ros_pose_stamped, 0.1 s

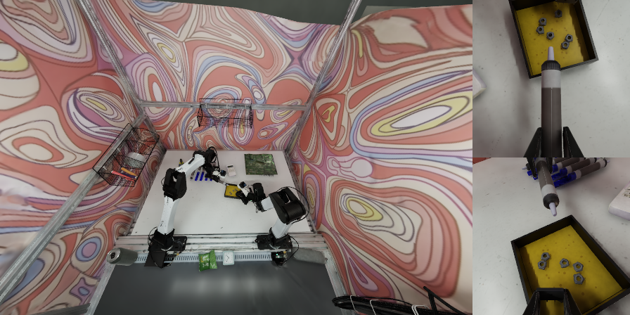R 289 -100 43, 44 76 -48, 82 -56 -13, 24. L 379 46 82, -20 -43 -88, -91 41 1, 18. Camera -135 -55 921, 66 -3 -75, -2 -100 3
right_pose: {position: {x: 0.2893, y: -0.0998, z: 0.0431}, orientation: {x: -0.776, y: -0.373, z: -0.422, w: 0.286}}
right_gripper: {position: 0.0237}
left_pose: {position: {x: 0.3790, y: 0.0463, z: 0.0823}, orientation: {x: 0.526, y: -0.814, z: 0.131, w: 0.209}}
left_gripper: {position: 0.0184}

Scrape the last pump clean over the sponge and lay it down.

right_pose: {position: {x: 0.2949, y: -0.1019, z: 0.0518}, orientation: {x: -0.768, y: -0.377, z: -0.435, w: 0.279}}
right_gripper: {position: 0.0000}
left_pose: {position: {x: 0.3836, y: 0.0535, z: 0.0787}, orientation: {x: 0.534, y: -0.818, z: 0.115, w: 0.183}}
left_gripper: {position: 0.0000}
